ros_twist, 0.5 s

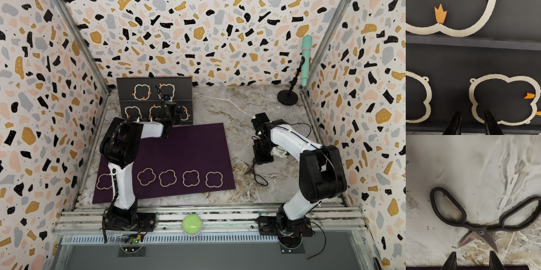R 260 -225 75, 3 1 -100, -100 -5 -3, 32. L 510 186 73, 81 2 -59, 8 -99 7, 21. Camera -199 -11 928, 56 4 -82, 3 -100 -2

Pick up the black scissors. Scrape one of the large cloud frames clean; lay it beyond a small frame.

right_twist: {linear: {x: 0.038, y: 0.009, z: 0.008}, angular: {x: 0.00, y: -0.02, z: 0.67}}
right_gripper: {position: 0.053}
left_twist: {linear: {x: 0.000, y: 0.000, z: 0.000}, angular: {x: 0.00, y: 0.00, z: 0.00}}
left_gripper: {position: 0.020}
